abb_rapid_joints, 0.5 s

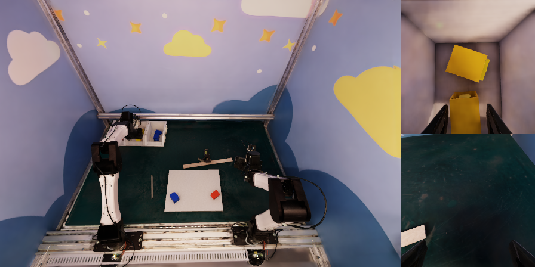R joints -1 84 29 18 8 8, 368 -337 60, 77 -16 -62, -22 -97 -2, 97. L joints 5 142 120 -38 3 6, 593 337 38, 49 -2 -87, -4 -100 0, 46. Camera -156 -26 891, 67 -5 -74, -4 -100 3
T_ROB_R: MoveAbsJ [-1.1,84.4,29.0,18.2,8.2,7.7], vmax, fine, tool0;
T_ROB_R: g_MoveTo 96.6;
T_ROB_L: MoveAbsJ [4.5,141.7,119.8,-38.2,3.2,5.7], vmax, fine, tool0;
T_ROB_L: g_MoveTo 46.1;

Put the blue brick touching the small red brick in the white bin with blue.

T_ROB_L: MoveAbsJ [4.5,137.7,125.2,-47.6,3.2,5.6], vmax, fine, tool0;
T_ROB_L: g_MoveTo 46.4;
